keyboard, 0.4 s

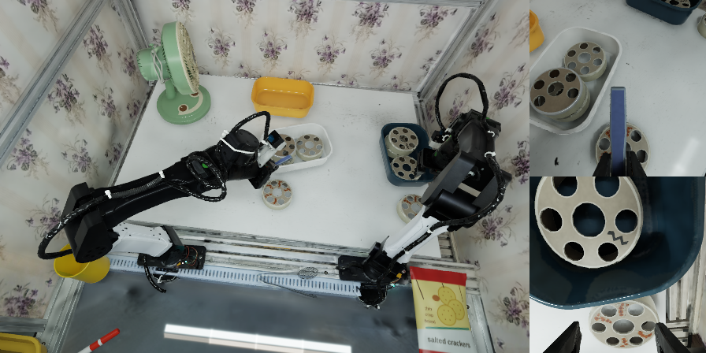R 508 785 445, 0 100 2, 96 1 -26, 53. L 25 694 423, 65 63 43, 55 0 -83, 10. Camera 894, 0 87 49, 100 0 0

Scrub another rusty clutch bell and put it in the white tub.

R> d2 f31 s63 i2 q10 l2 z4 L> x10
